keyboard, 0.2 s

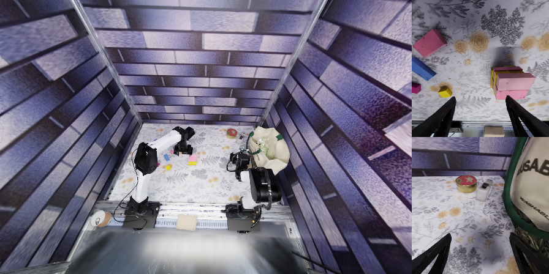R 270 815 489, 19 43 88, 98 -7 -18, 94. L -147 805 474, -3 100 -5, 100 2 -5, 84. Camera 894, 1 78 63, 100 -2 0

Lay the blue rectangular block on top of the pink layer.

L> a28 w8 e3 x1
